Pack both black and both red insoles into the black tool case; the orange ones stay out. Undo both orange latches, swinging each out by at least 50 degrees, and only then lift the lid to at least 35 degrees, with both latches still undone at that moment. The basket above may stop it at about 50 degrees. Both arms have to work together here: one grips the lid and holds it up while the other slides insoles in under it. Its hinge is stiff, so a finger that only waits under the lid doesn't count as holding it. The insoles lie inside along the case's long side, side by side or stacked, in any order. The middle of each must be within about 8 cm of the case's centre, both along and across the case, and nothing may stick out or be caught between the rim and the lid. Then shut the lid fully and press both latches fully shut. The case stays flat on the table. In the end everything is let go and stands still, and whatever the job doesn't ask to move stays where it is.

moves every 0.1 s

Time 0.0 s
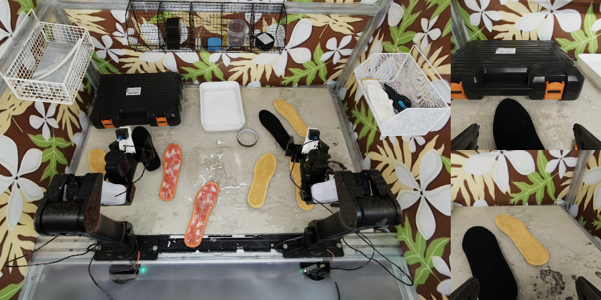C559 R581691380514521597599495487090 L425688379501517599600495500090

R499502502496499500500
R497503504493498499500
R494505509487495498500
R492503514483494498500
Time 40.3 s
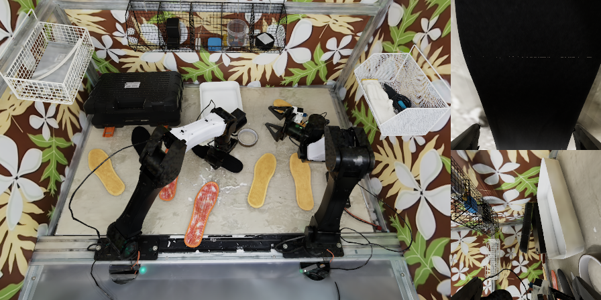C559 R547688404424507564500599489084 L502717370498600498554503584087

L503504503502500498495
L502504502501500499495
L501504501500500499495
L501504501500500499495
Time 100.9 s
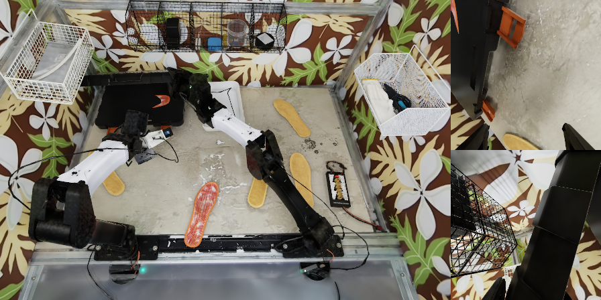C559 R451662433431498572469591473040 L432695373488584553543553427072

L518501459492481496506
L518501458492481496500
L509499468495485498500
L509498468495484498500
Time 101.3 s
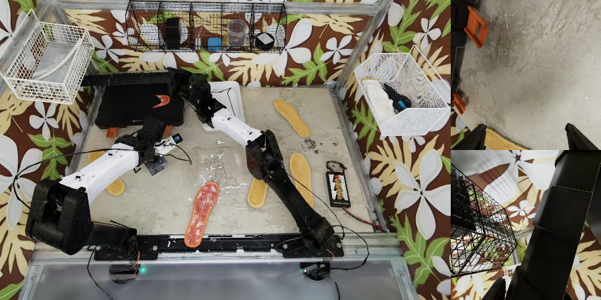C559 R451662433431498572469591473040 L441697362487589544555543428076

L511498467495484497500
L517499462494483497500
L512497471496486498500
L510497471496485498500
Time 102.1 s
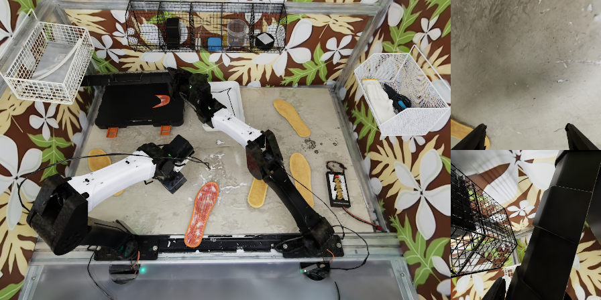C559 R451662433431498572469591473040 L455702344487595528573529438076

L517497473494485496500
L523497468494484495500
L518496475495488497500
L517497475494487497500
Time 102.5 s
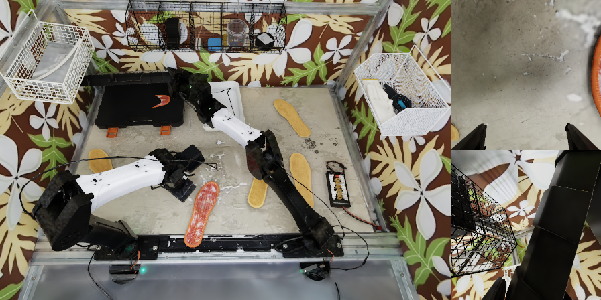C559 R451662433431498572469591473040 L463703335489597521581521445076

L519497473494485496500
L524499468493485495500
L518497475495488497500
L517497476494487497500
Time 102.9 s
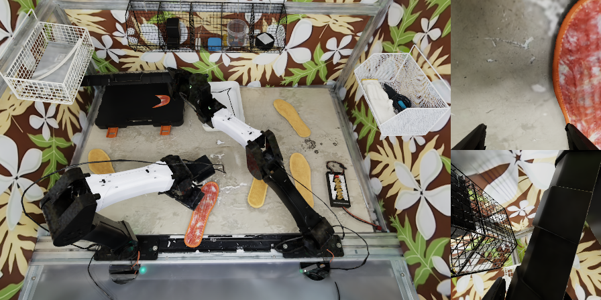C559 R451662433431498572469591473040 L470706326493599513588513453076

L518497476494486497500
L520497473494487496500
L515496479495490497500
L513495484496490498500
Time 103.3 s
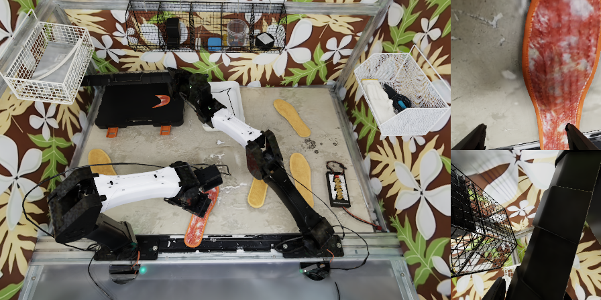C559 R451662433431498572469591473040 L476707318496600506592506462076

L512495487497491498500
L513495488498493498500
L511494489499495498500
L510494492499495498500
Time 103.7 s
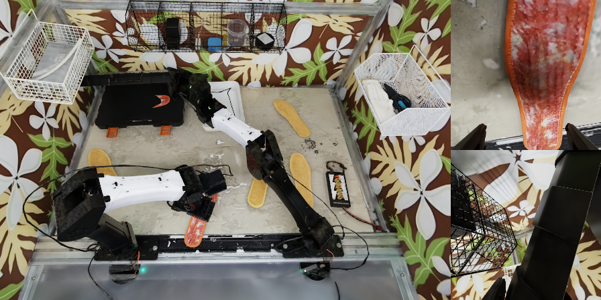C559 R451662433431498572469591473040 L479708314498600502595503469076

L508494495500496499500
L507494496500497499500
L507493496500497499500
L507493496
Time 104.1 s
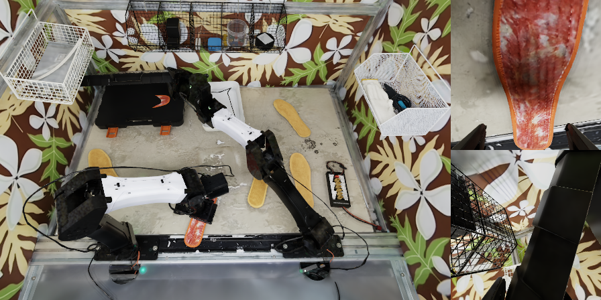C559 R451662433431498572469591473040 L481709311499600500596501472076

L507493497500498499500
L505493499
L503493501
L502492502
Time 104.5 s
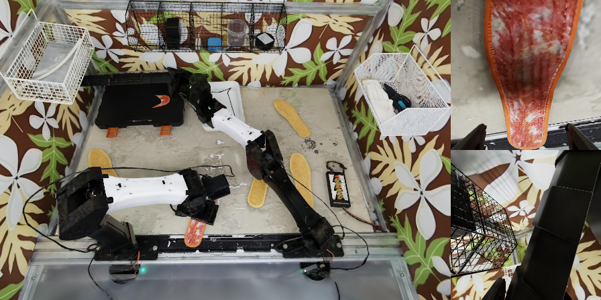C559 R451662433431498572469591473040 L483709310500600499597500475076

L502492502
L501492502
L501492502
L499494502
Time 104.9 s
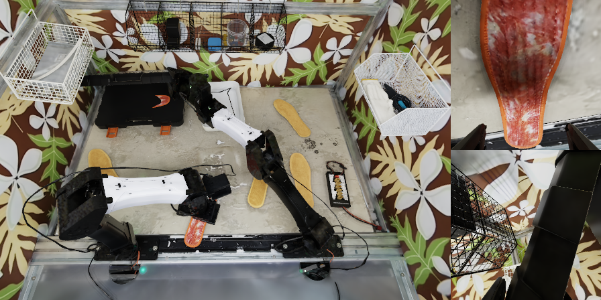C559 R451662433431498572469591473040 L484708311502600499597498475076

L496496501
L495498500
L496499501
L498499501
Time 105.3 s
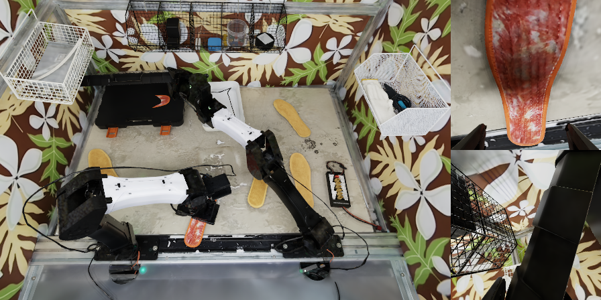C559 R451662433431498572469591473040 L483707311499600499597500474076

L500499502
hold
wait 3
L500507500
L499514499500499499500
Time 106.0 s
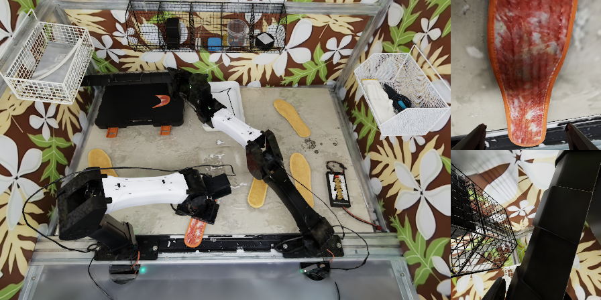C559 R451662433431498572469591473040 L483707311500600500597501474076

L499520499
L497523498
L498523499
L500524499
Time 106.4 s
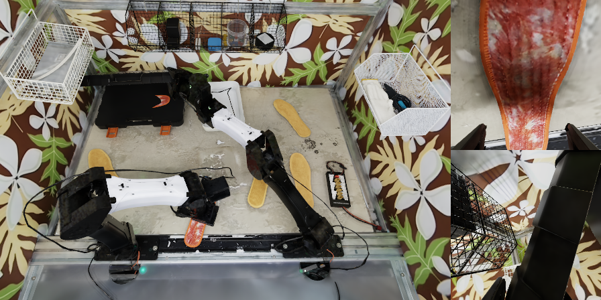C559 R451662433431498572469591473040 L483712311500600500597500474076

L499523499
L499522499
L499517499
L499513499
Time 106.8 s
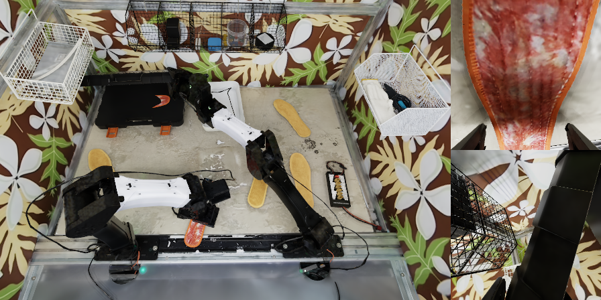C559 R451662433431498572469591473040 L483716311501600500597499474076

L498510499500499501495
L496509498499499502495
L495509498499499502495
L495507498499499502495
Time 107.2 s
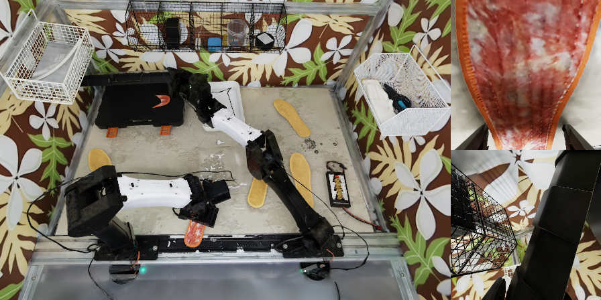C559 R451662433431498572469591473040 L483717311500600500597500474070

L497504499500499501495
L499502499500499500495
L499502499499499500495
L499502499499500500495
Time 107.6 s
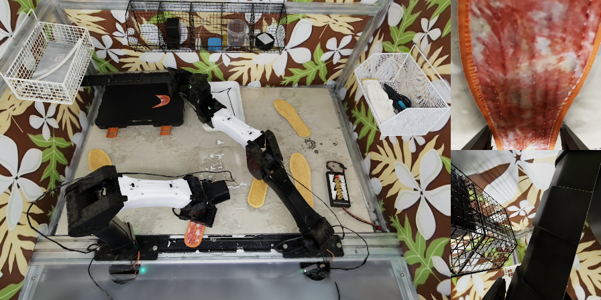C559 R451662433431498572469591473040 L483717311500600501597500475063

L499502499499500500495
L499502499499500500495
L499502499499500500495
L499502498499500500495
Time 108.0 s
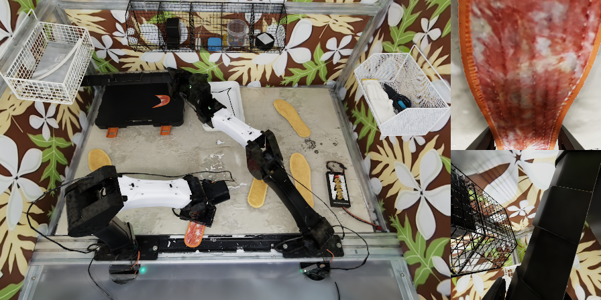C559 R451662433431498572469591473040 L483717311500600501597500475058

L499492498499500500495
L499483498499500500495
L499471498499500500508
L500459499
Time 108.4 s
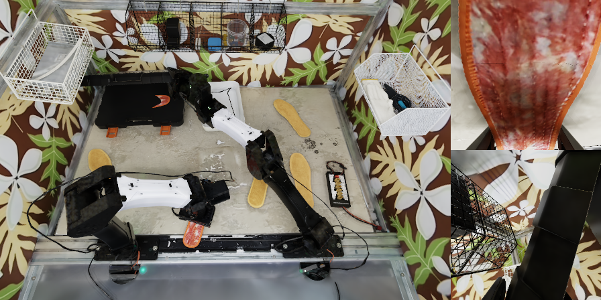C559 R451662433431498572469591473040 L482715311498600500597502475057

L503455500
L502457499
L497471497
L495481496
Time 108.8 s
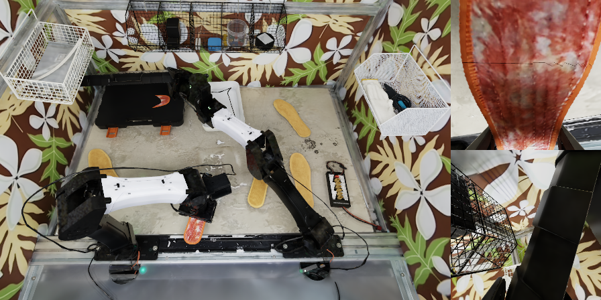C559 R451662433431498572469591473040 L483707311499600501597501475057

L497486497
L500487498
L502487499
L503488499
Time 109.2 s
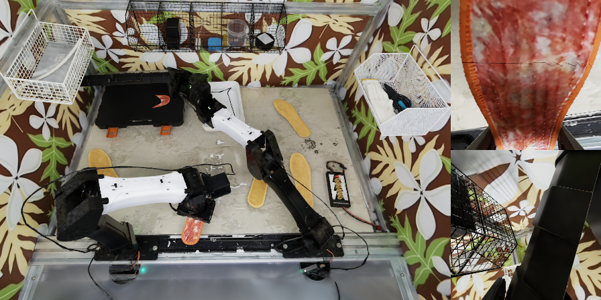C559 R451662433431498572469591473040 L482705311498600500597502475057

L503492499
L501497499
hold
hold
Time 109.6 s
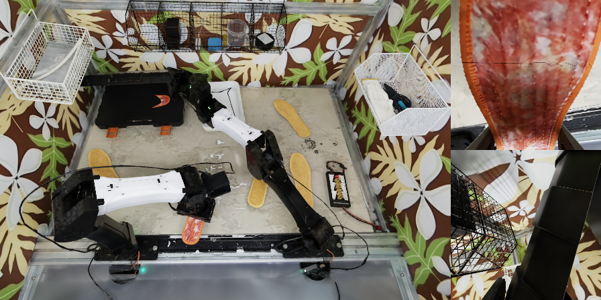C559 R451662433431498572469591473040 L482703310499600500597500475057

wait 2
L494498507502503502500
L488495514504506503500
L478491525507511505500
L471487534510514507500
L475489530510513507500
